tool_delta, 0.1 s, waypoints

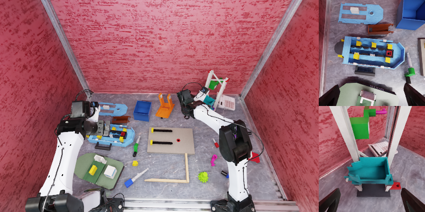R 256 718 634, 62 44 65, 72 2 -69, 93. L -289 669 425, 1 85 53, 100 0 -1, 97. Camera 898, 0 76 65, 100 -1 0

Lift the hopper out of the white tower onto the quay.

R497504503496502498499 L500500500500500500500
